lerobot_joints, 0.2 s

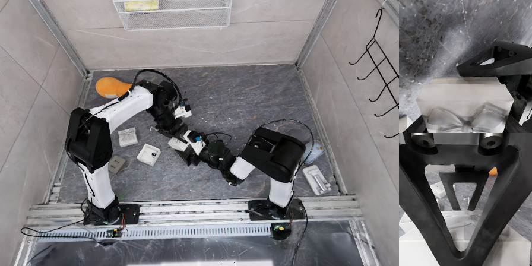R joints 53 106 22 72 -1 0, 249 31 79, 57 79 -22, 81 -59 -1, 83. L joints -31 113 89 -72 32 7, 260 48 102, -33 -42 -85, -50 -69 53, 73. Camera -122 -36 829, 49 1 -87, -3 -100 -2
{"right_j1.pos": 53.3, "right_j2.pos": 106.2, "right_j3.pos": 21.9, "right_j4.pos": 71.7, "right_j5.pos": -0.9, "right_j6.pos": 0.5, "right_grip.pos": 88, "left_j1.pos": -30.8, "left_j2.pos": 112.5, "left_j3.pos": 89.1, "left_j4.pos": -71.6, "left_j5.pos": 31.8, "left_j6.pos": 7.1, "left_grip.pos": 77}

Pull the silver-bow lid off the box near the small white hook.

{"right_j1.pos": 53.4, "right_j2.pos": 106.3, "right_j3.pos": 22.3, "right_j4.pos": 71.6, "right_j5.pos": -1.4, "right_j6.pos": 0.5, "right_grip.pos": 84, "left_j1.pos": -30.8, "left_j2.pos": 112.5, "left_j3.pos": 89.1, "left_j4.pos": -71.6, "left_j5.pos": 31.8, "left_j6.pos": 7.1, "left_grip.pos": 75}
